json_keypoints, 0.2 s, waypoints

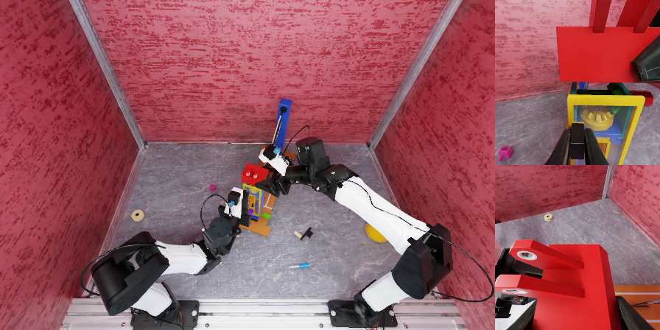R 338 5 273, 31 80 -51, 93 -36 0, 65. L 314 66 202, 93 -35 2, -36 -93 1, 12. Camera -127 61 893, 64 -1 -77, 0 -100 1
{"right": {"points": [300.6, -91.7, 334.1, 298.2, 19.7, 272.7, 377.3, -10.7, 273.0]}, "left": {"points": [201.3, 109.0, 199.4, 307.8, 51.5, 202.0, 319.2, 81.4, 201.8]}}

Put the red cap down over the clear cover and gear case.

{"right": {"points": [300.6, -91.7, 334.1, 317.4, 12.3, 272.7, 358.1, -3.3, 272.9]}, "left": {"points": [202.1, 108.8, 193.8, 310.7, 56.7, 196.3, 317.8, 75.4, 196.2]}}
